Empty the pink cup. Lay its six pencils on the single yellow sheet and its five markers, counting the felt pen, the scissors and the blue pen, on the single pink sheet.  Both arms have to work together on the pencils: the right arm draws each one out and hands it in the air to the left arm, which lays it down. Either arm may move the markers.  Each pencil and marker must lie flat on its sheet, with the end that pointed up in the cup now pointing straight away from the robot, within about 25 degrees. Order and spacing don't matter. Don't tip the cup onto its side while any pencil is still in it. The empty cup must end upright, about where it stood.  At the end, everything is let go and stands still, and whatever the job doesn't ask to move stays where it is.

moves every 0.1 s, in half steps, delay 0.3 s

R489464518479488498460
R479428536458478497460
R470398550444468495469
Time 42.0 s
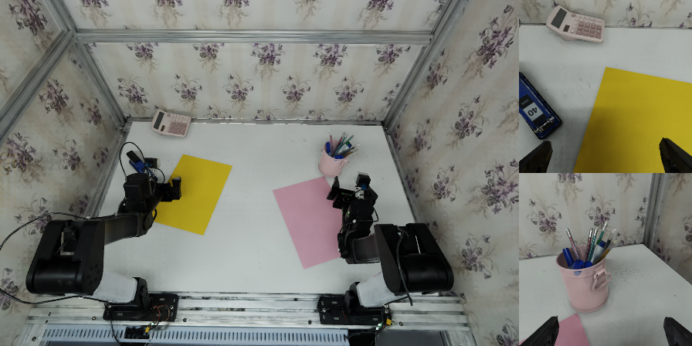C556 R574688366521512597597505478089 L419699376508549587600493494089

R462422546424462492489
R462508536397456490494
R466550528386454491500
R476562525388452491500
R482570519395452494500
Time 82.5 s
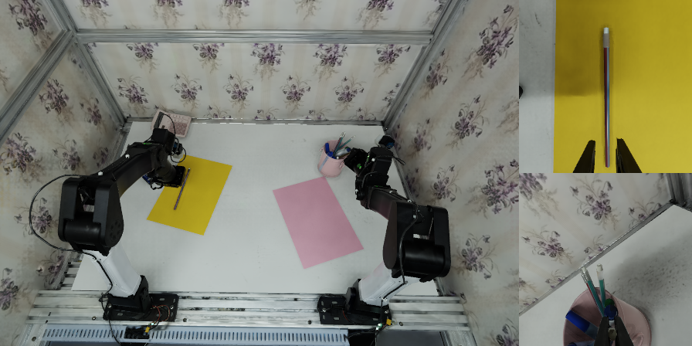C556 R581682394503536593578558475004 L427705374505597523599499485016

R544404472499488498497
R538402474499480498497 L530488493514514492516
R529398476499474498497 L561474484529530486516
R505394484499470498497 L586462475541542482510
R486390488499468498497 L606438481552552476500
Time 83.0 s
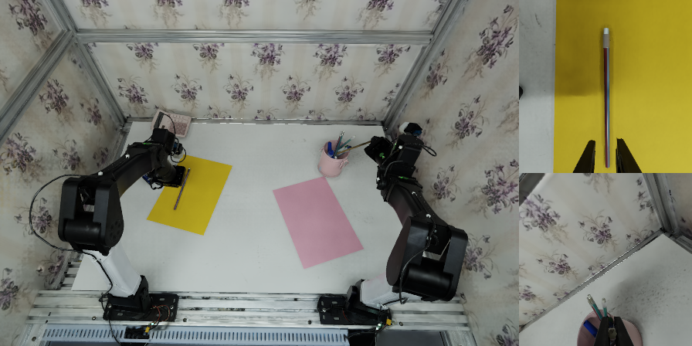C556 R592664392505532595578558476004 L427705374505597524599499485019

R466398488499466498497 L611426494560554473500
R454412489497464500497 L609428496560554473500
R419468478497456500497 L608434491558556471500
R383518470497450500497 L610432490560556473500
R353562460496450501497 L612428489561556472500
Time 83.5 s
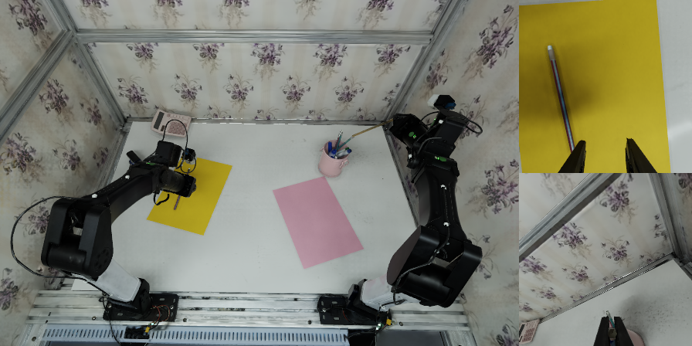C556 R597638391494527596582556489004 L441701368521589540593495462031

R328562451502450499497 L614424489563558470500
R328538447512456496497 L615420486563558470500
R338520447519464496497 L614418485564558469500
R344516449519470496497 L613414480566558471500
R351522452518476497497 L612410479567558470500
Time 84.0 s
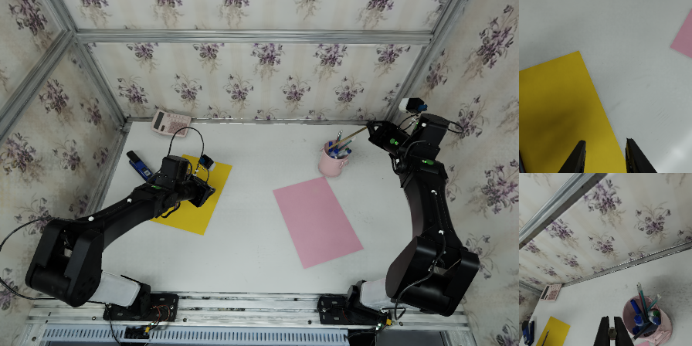C556 R575645386469530590581557509004 L460695364548570552576497435031

R358526454516480498497 L612410476569558468500
R364530455514484499497 L610416473567558470500
R366530458516486501497 L578440477550542477500
R366528458516486501497 L546452481535528484500
R369526458517486502497 L519462486524516489500
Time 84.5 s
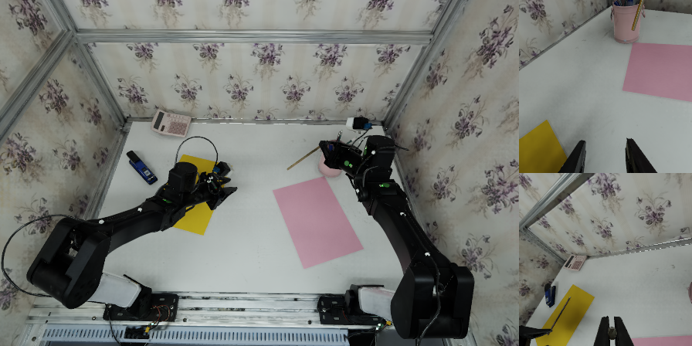C556 R541654376449527582578554531004 L480685361574544551552511415031

R370528463515488504497 L510474487517512492500
R418520481511496504497 L508484487512510496500
R465512496507502502497 L505488486509508498500
R505494506505508504497 L504492489506506498500
R509492506505506504497 L503492490504504499500
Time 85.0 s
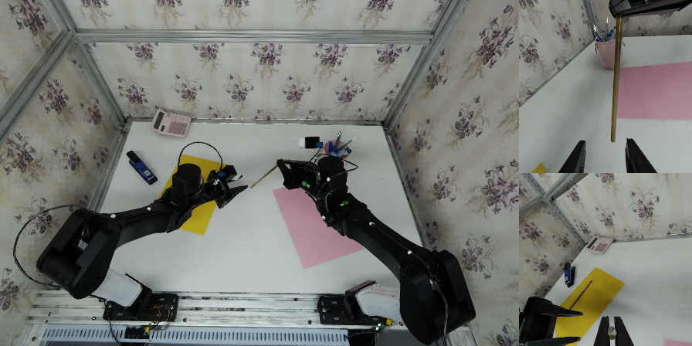C556 R510663366437523574573550547004 L487679360583530547543520412031

R507498502 L502492493
R506498501 L502492496
R504502499 L500490500
R503504498 L500492500
R500504497 L500494500
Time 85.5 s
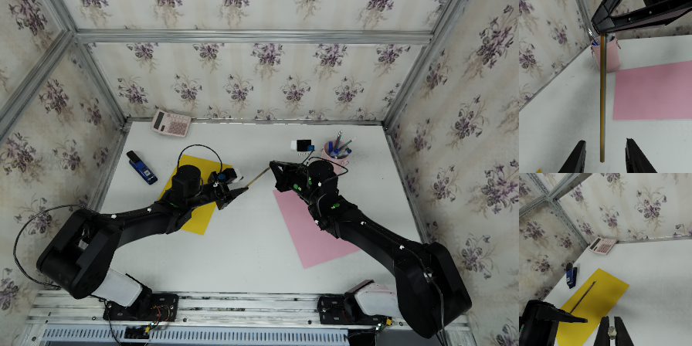C556 R508663366438520575573549547004 L488679359584529545540522411031

hold
hold
hold
hold
L509504508
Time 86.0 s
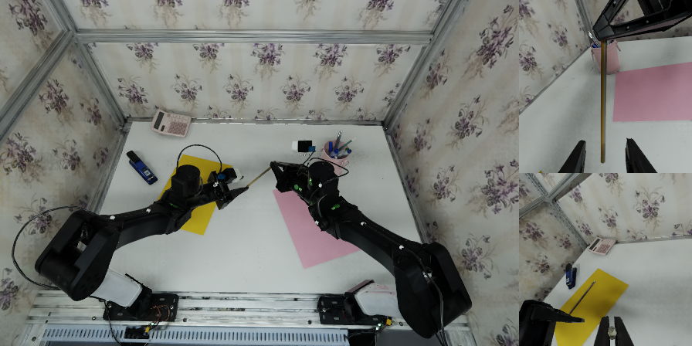C556 R508663366438520576573550547004 L488678358585528545540523411031

L519506516
L536510525
L548516537
L550518543
L548516544
L537510540500494497500
L528506534500494497500
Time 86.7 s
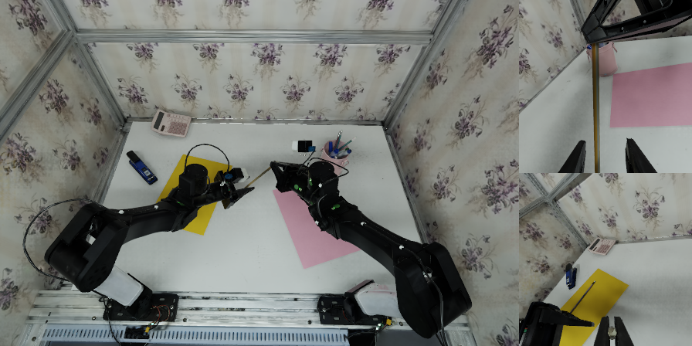C556 R508663366438520576573550547004 L493680360585529543538523410031

L514504525500494497500
L507502522499494498500
L504502519
L505504516
L504506515
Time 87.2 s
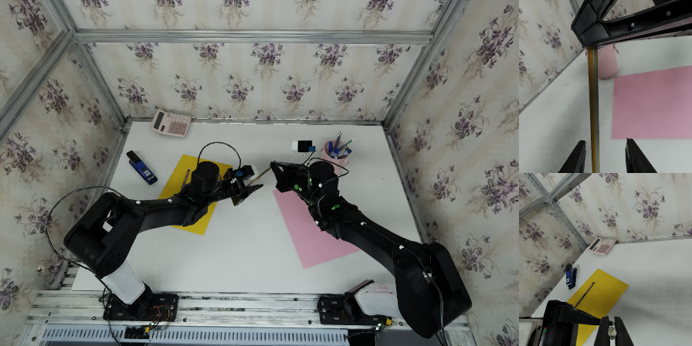C556 R508663366438520576573550547004 L499682363585529544538524411031

L504508515
L502506513
L502504509
L501500504
hold
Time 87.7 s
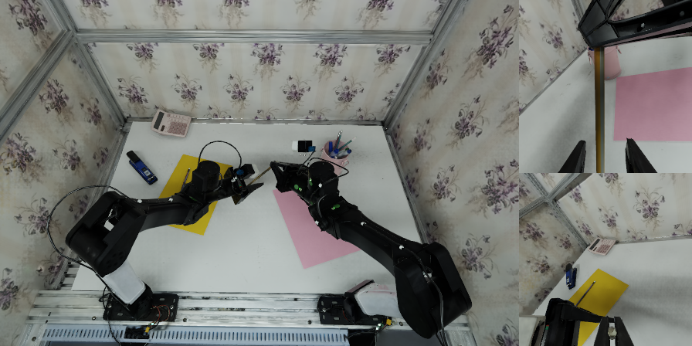C556 R508663366438520576573550547004 L499682364585529545539524411031

hold
L500500500502500499468
L500500500500500500468
L500500500500500500487
hold
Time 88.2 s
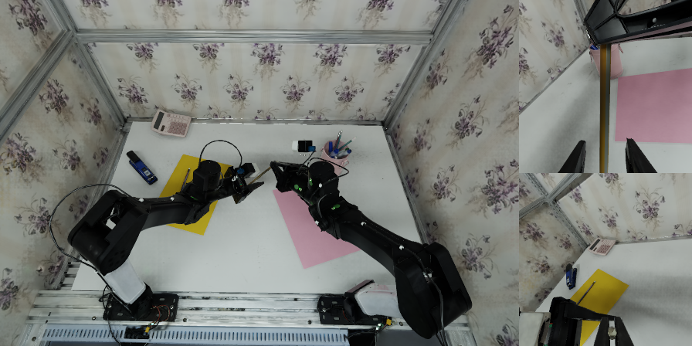C556 R508663366438520576573550547004 L499682365584528546540523411023

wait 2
R500500500500500500522
R500500500500500500522
R502498496500500500516
R505498494
R522486473
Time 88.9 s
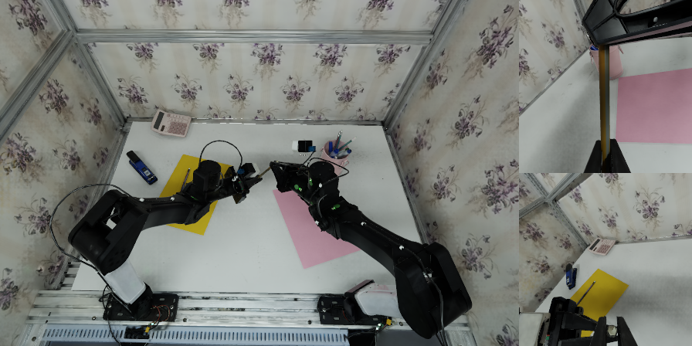C556 R508663366438520576573550547016 L500682365584528546540523411004

R538476454
R578492484492510499505 L458514507483482510497
R607514522486518498505 L412528513466464518497
R624550555476524495500 L378538514448450524497
R623564560471522494500 L355540516440440527497
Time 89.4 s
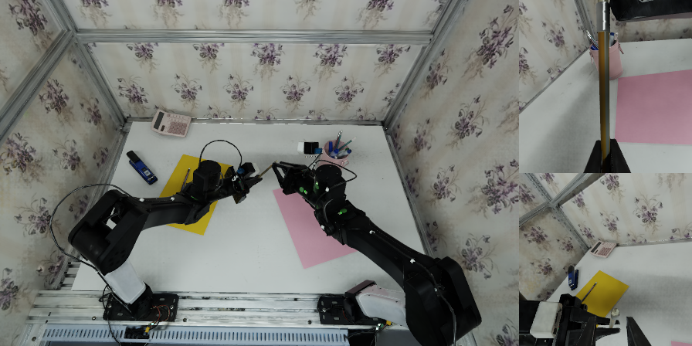C556 R513658362439517577573550547025 L499682365584529546541522411004

R616558558472518496500 L350558510433436530497
R614544562476518498500 L351570504427436532497
R614530565480516500500 L351568502425436534497
R612526566483516500500 L348562497427436532497
R607530562483514500500 L347558492427436532497
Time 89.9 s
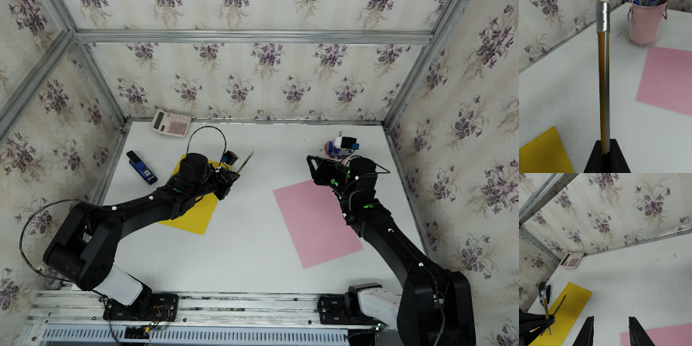C556 R541664372457526586581553524028 L479687371563553557565506424004

R600532560484512499500 L346568485425436534497
R590534557486510501500 L349580478421436534497
R588536557487508500500 L353584470420438533497
R584536555487508500500 L381584464433450528497
R584536555488508501500 L408582461447462522497
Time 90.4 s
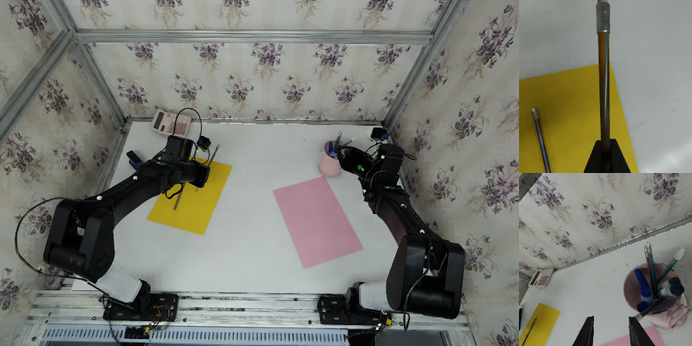C556 R566669385471534590583555505028 L452693377529581551590495456004

R553526538491504502500 L446586455464478515497
R524518522493498500500 L469584466476488508497
R500512507496496501500 L484568472486494505497
R493508508496494501500 L488558477488496504497
R493508508496494501500 L488542481491498504497
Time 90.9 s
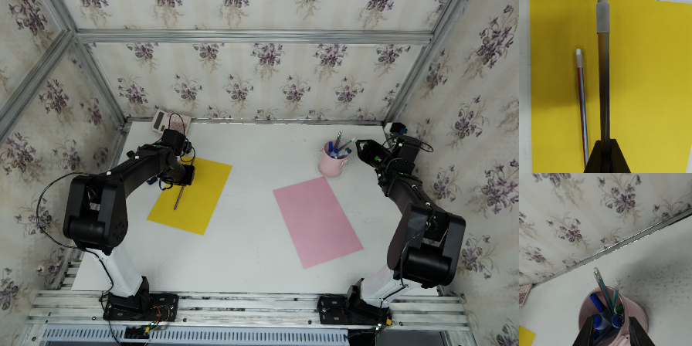C556 R584674394480539590583556494028 L434707377508596528598497483004

R493508508496494501500 L490532483492498503497
R495508506 L490528480492498503497
R495510504 L488526477491498504497
R496508501 L489524476491498504497
L488524474491498504497
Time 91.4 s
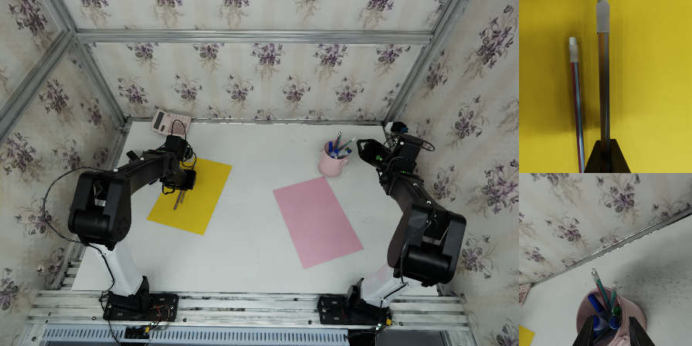C556 R584674394479540589583555495028 L434713376507596527599497484004

L488524474488498504497
L488522474488498504497
L490518477490498503497
L492514479492498503497
L494510485494498502497
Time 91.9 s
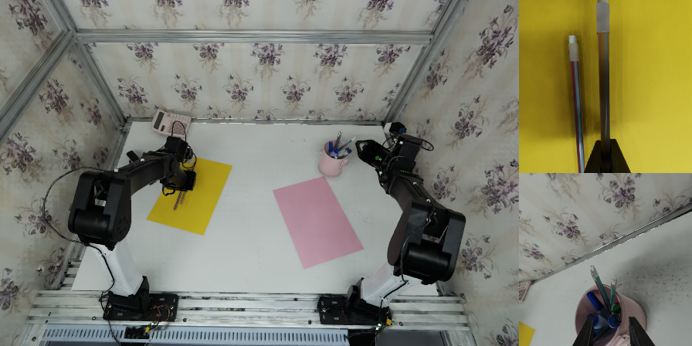C556 R583676394478541588583556495028 L434714376507596527599498484004

L495502494
hold
hold
L500498503
L502496503
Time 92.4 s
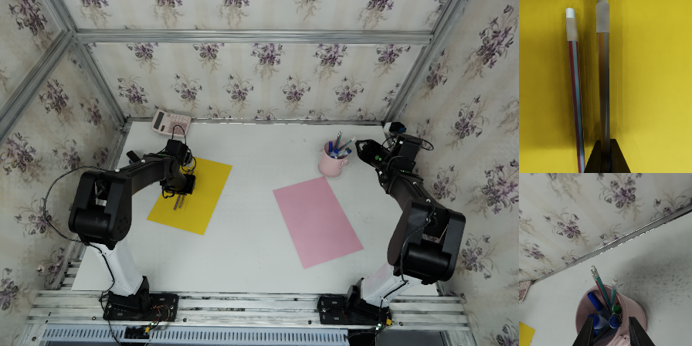C556 R583676394478541588583556495028 L433716373505597523599499485004

L502496503
L502498503
L502498503
L502498503
L501496504
L501498504
R499508508501500502508 L502498503502502499514
R497516512501502502508 L502496503502502499513
R494524519501502504496 L502496503500502500510
R494526519501502504495 L501494504
R496520528 L502478503
R499514536 L501464502
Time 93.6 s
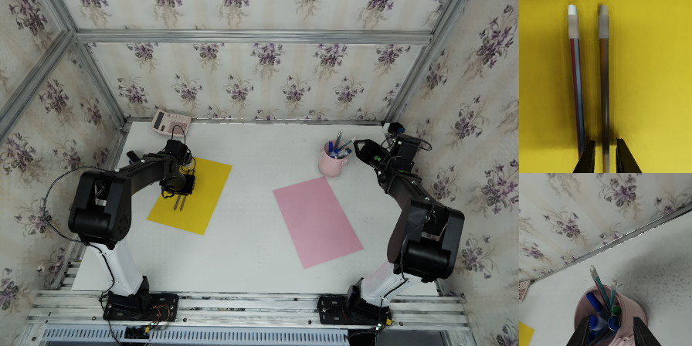C556 R582677395477542588583556495034 L433716373505597523599499485016

R498510547 L500440497
R498506554504506499500 L499422496
R502506549504506499500 L500432493
R503506540503506500500 L500448493
R506502528503506500500 L499470488
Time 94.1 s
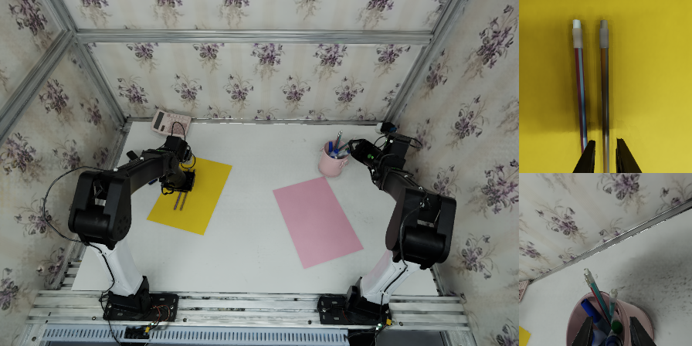C556 R580683401475542587582557495030 L433712374505597522599499485016

R506498518503506500500 L499482488
R506498511 L500480493
R508496507 L499480496
R509498506 L499480498
R508498504 L501484502
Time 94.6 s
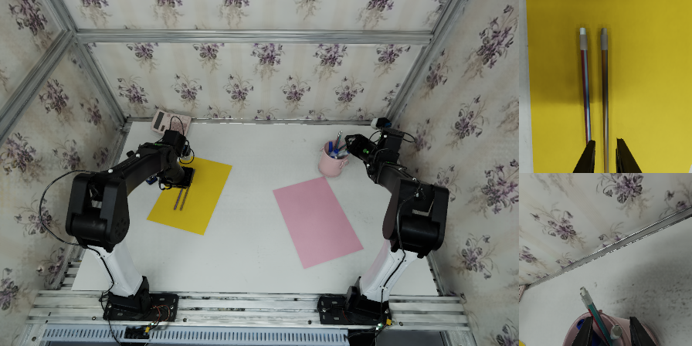C556 R579684407476542588582557495030 L433707374505598521599499485016

R508498504 L500490503
R507500502
R504500502
hold
hold
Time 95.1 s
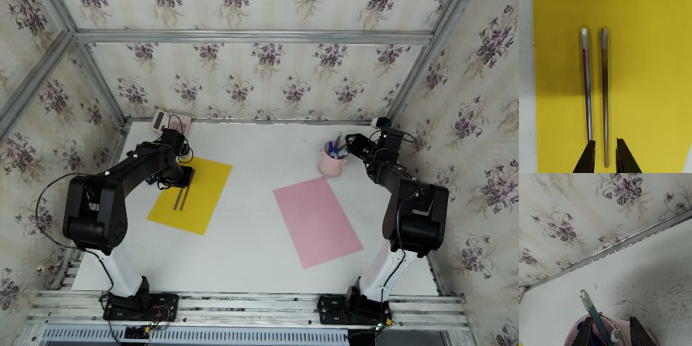C556 R580684408477541588582557495030 L433705373505597522599499485016

hold
hold
R500500500498500501470
R500500500498500501470
R500500500500500500487
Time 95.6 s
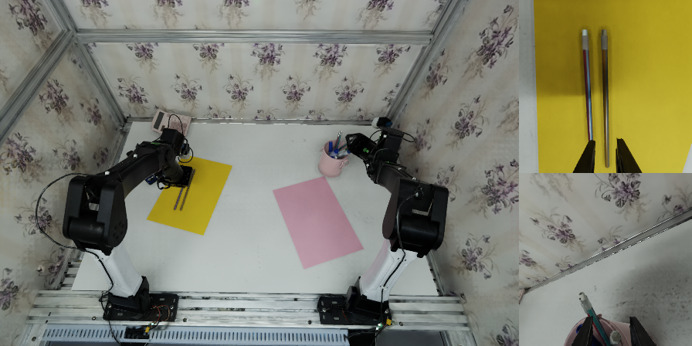C556 R580684408478541589582557494030 L433705373505597522599499484016

hold
hold
hold
R506488498
R515474496
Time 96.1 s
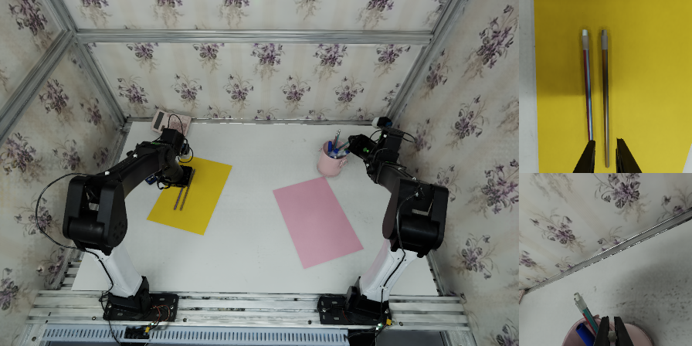C556 R580684408478540589582557494004 L433705373505597522599499484016

R524456495
R527444492
R537428490
R542414486
R551394484
R554382482503494498497
R546374478505488496497
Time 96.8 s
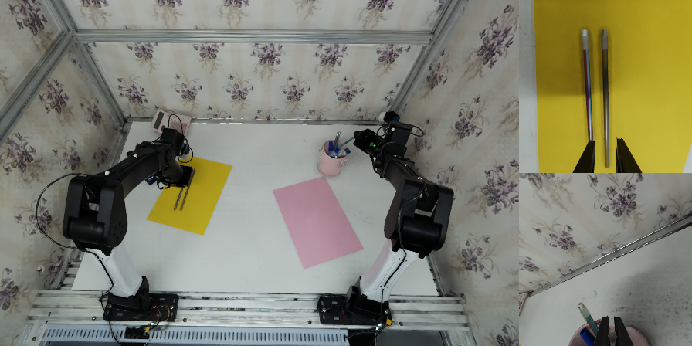C556 R585678410478541589581558493004 L433705373505597523599499484016

R535374476506484498497
R511378474504480499497 L528488494515514494516
R490384473503478500497 L556476485530528487516
R471404472500478503497 L580464477543540480510
R460422470498478504497 L598454477549550476500
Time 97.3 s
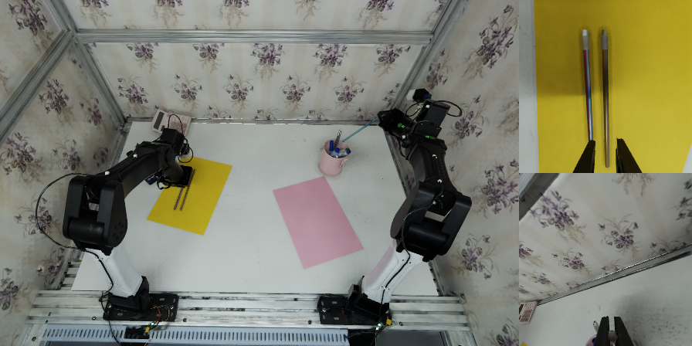C556 R598654411478536591582557497004 L433705374505597523599499484019

R434472459498478504497 L604450489552552473500
R410508450498476504497 L601454492552552473500
R383532438502476503497 L603456490554554475500
R371514434513476500497 L605452486555554474500
R368494431523478498497 L606446485557556472500
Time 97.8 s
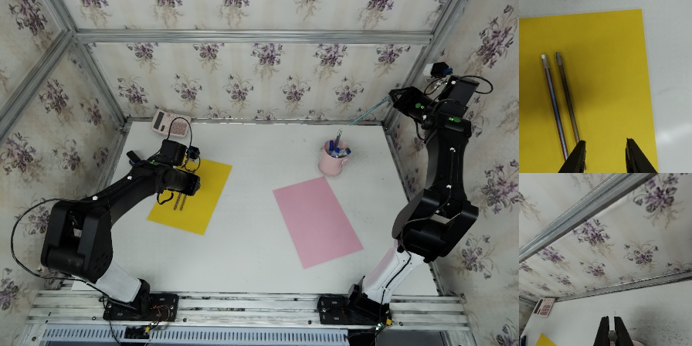C556 R595635408470531590582557508004 L445698368522588542592495461032

R371486432528480497497 L606442485557556472500
R367494430528484497497 L606440485558556471500
R366506431525486496497 L607438482558556471500
R366514431523490498497 L606436478558556471500
R372516433523492498497 L606432475560556470500
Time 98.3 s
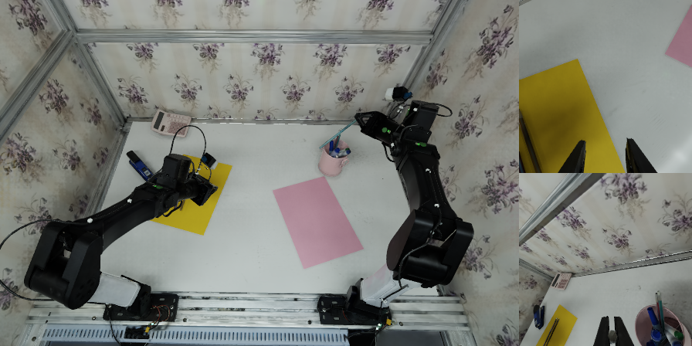C556 R569646395456530584579558521004 L462692365549569554575499434032

R375516434523494500497 L606432471560556470500
R379516436523496500497 L603438468560556470500
R380516437523498500497 L575460474544542479500
R383516438524498502497 L544476479529528486500
R384518439522500503497 L522484483517516492500
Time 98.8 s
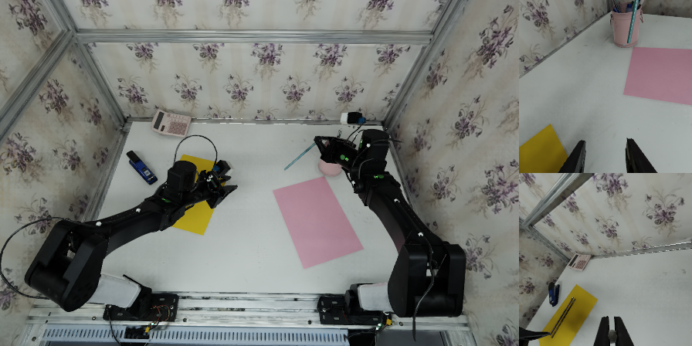C556 R538655381445525580576555535004 L480682361574542552552513416032

R387518440524502505497 L514496485509510496500
R434500465519506506497 L509506486503508498500
R481490492515510506497 L509508486503508498500
R518486511511514504497 L508510487502506499500
R520492507507512502497 L506510491
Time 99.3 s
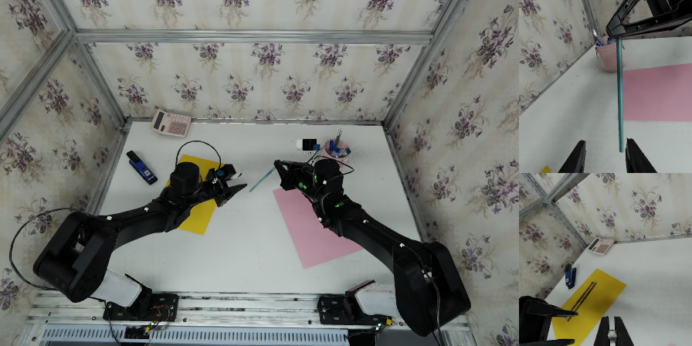C556 R509664366436520574572551548004 L486677360583529548543522412032

R514500502504508502497 L502506496
R512504499
R509504498
R506500498
R503496498
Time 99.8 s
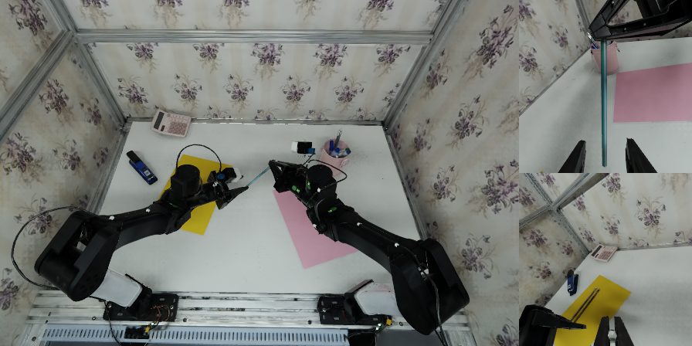C556 R507662366439515578573550548004 L488678359585528545540523411032

R502494499
R502494499
R500496497
R500494497
R500496497
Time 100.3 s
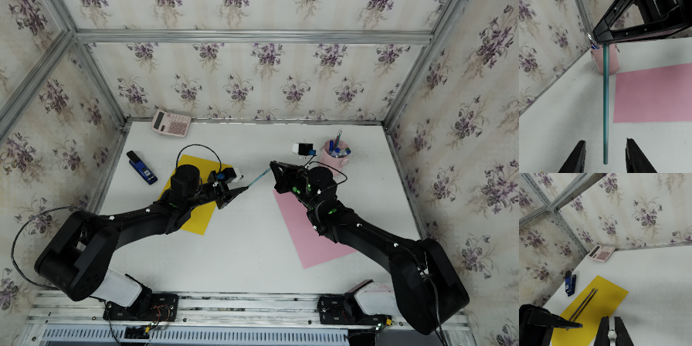C556 R508663366440514579573550547004 L488678359585527545540523411032

hold
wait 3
L512506506
L521510512
L537512520
L548498531
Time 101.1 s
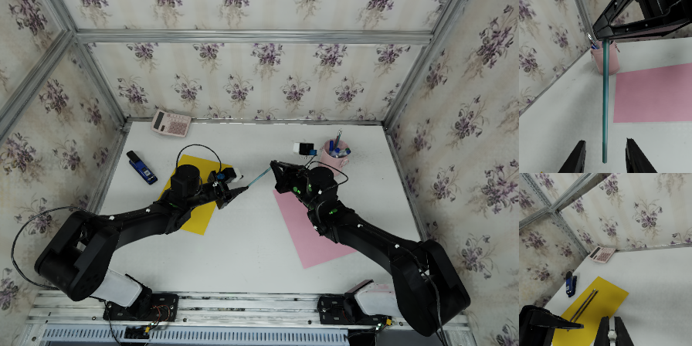C556 R508662366440514579573550547004 L488678359585528545540523411032

L556482541508498494500
L555474544510496493500
L543474538510496493500
L532474529507496492500
L517472522507496492500
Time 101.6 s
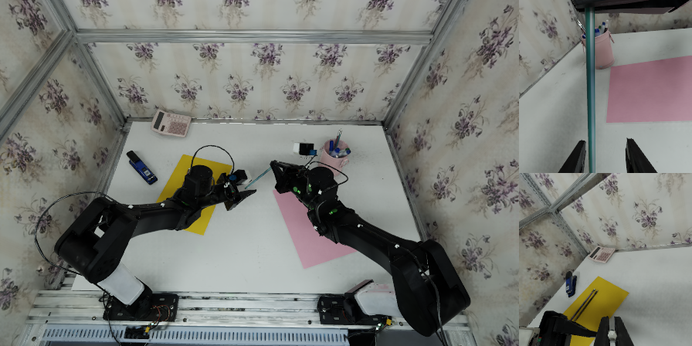C556 R508663366440514579573550547004 L495685361584533543537521410032

L512470519507496492500
L511470514507496492500
L511470514507496492500
L511472514505496494500
L510472513505498494500
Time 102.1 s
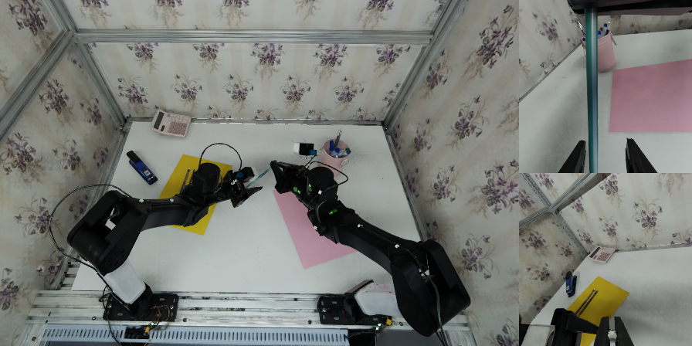C556 R508663366440514579573550547004 L498686363584532543538522410032

L508476511505498494500
L505486506
L501496502
hold
hold
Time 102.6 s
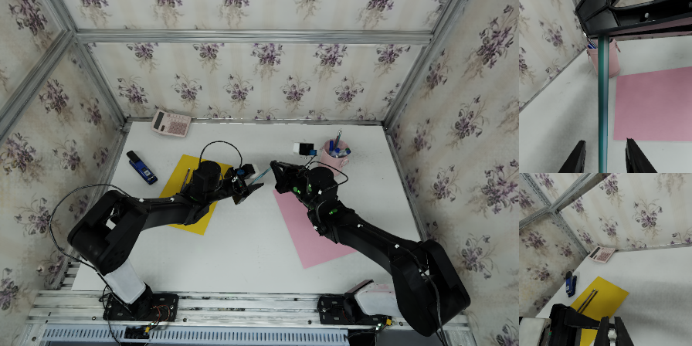C556 R508663366440514579573550547004 L499682365585529545540523411032

L500500500500500500468
L500500500498500501468
L500500500500500500486
hold
hold
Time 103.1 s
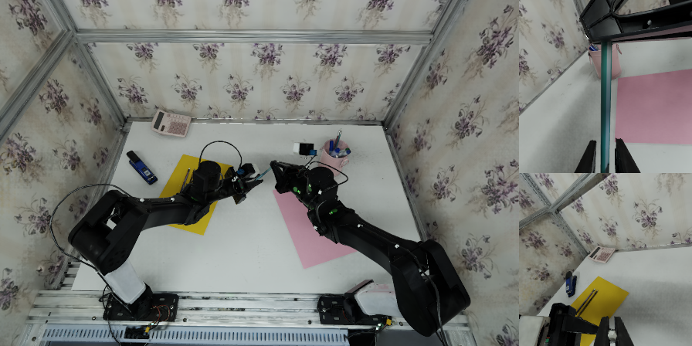C556 R508663366440514579573550547004 L500682365585528545540523411009

hold
R498500501499500498522
R498500501499500498522
R500498497500500500516
R504496495
R520484473
R536474451
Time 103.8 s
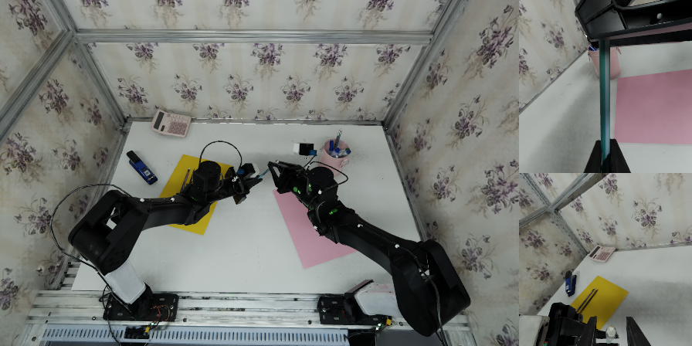C556 R509663366440514579573550547024 L500682365585528545540522411004

R577488472514488479507 L460514507483482510497
R606508505530476457507 L421526514464464519497
R624542532539466436505 L388536517448448527497
R610560527541454424500 L366538518440440527497
R592554519546442421500 L361548514434436529497
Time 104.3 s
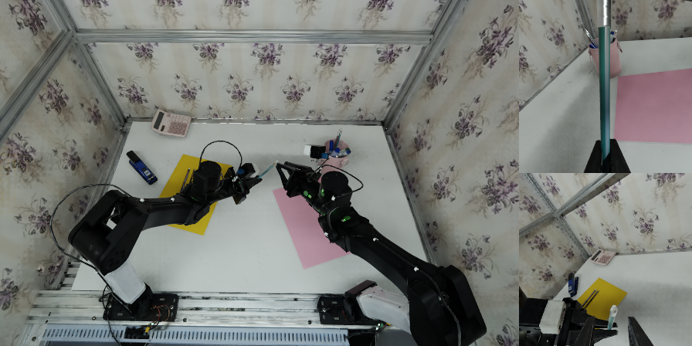C556 R518657362441510580575545549029 L498684365583531547542520412004

R587534520553438420500 L360560510428436531497
R588520521556438425500 L360566503427434532497
R587524520554440429500 L356564495425434534497
R583538518546444438500 L356564491425436534497
R579546516539450446500 L355572486422436533497
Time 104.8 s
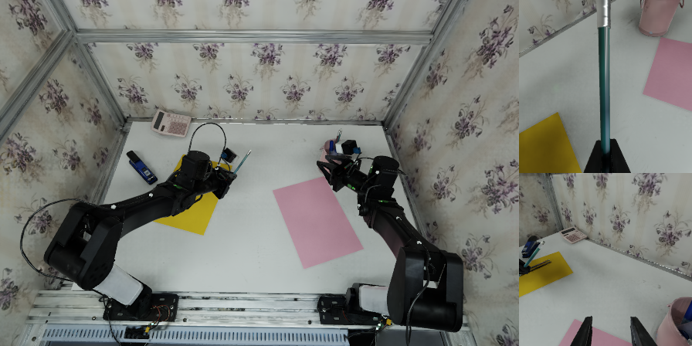C556 R549666373437520575576499565031 L476688372556559558570502429004

R578552514535454454500 L356582481421436534497
R578552511533458458500 L360586470420438533497
R544540499522466473500 L387584462433450528497
R508526484510474487500 L412582459447462522497
R481512474503480500500 L445586454462478516497
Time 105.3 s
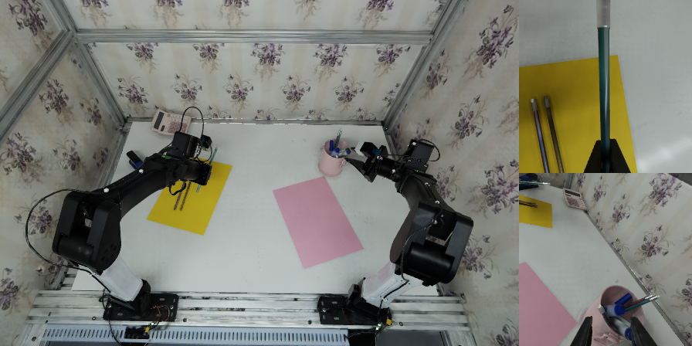C556 R572671382430529565550454573031 L452695378523586546593494464004

R475502484499486506500 L467586462474488509497
R481498492499490508500 L481568472485494506497
R484496495499492508500 L484558475488496504497
R486498498499492508500 L486544478491496504497
R492500499498496507500 L487534482492496503497
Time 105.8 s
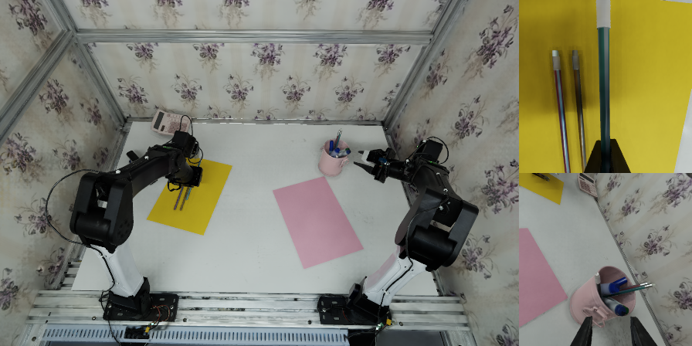C556 R578676381428533561537443574031 L440709376507596527598497483004

R497504500 L486530478491498504497
R499504498 L488526477490498503497
L485526474488498504497
L484524472488498504497
L486524471488498504497
